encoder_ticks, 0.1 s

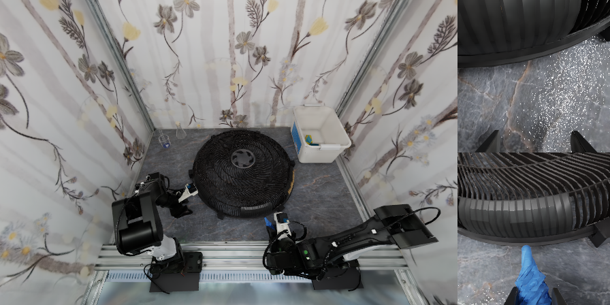R joints 98 75 27 -26 54 81, 104 -81 74, 78 27 -57, 23 -96 -15, 27. L joints 18 87 41 -47 33 79, 222 282 38, 9 -53 -84, -89 -42 17, 60. Camera -127 88 870, 62 0 -78, -3 -100 -2
3166,2897,2354,1754,2664,2969,27,2255,3043,2512,1512,2423,2951,60

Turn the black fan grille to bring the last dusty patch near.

3166,2896,2354,1754,2664,2969,0,2226,2907,2422,1680,2411,2747,60
